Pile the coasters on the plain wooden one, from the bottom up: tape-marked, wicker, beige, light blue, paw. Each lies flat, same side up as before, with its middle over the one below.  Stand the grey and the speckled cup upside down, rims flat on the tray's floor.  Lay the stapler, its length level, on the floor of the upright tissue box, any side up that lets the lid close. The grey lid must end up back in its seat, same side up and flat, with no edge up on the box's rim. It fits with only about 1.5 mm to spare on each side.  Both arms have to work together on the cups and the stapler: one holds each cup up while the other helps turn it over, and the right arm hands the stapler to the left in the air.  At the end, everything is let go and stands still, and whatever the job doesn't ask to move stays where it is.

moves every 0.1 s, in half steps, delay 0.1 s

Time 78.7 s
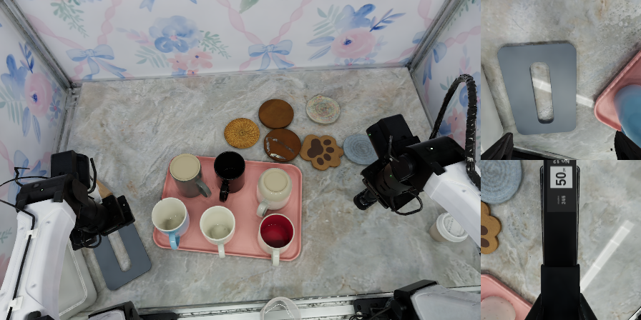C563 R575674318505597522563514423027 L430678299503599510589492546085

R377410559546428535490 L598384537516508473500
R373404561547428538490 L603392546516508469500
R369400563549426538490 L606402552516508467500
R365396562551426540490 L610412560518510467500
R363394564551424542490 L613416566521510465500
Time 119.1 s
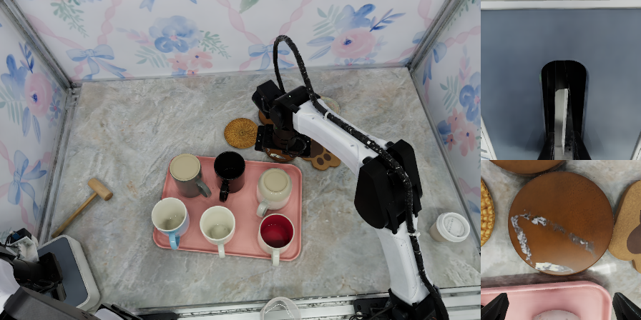C563 R528697355502599513599500484093 L394696269496600504585501553013

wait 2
L500496502
L500490502
L500476502
L502464500
L506456496
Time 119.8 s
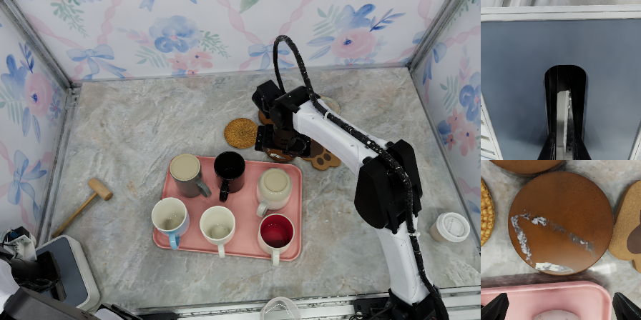C563 R528697355502599513599500484093 L393693270495600505585502553013

L513452493
L517452489496500496500
L521452486494500494500
L526456480493500491500
L528458474491500489500
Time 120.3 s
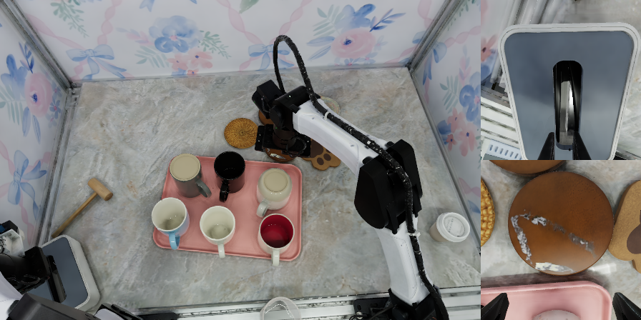C563 R528697355502599513599500484093 L392685270494600505585502552013

L526466474491500489500
L524474474491498491500
L520486477492498493500
L517494481492498495500
L511496483494500498500
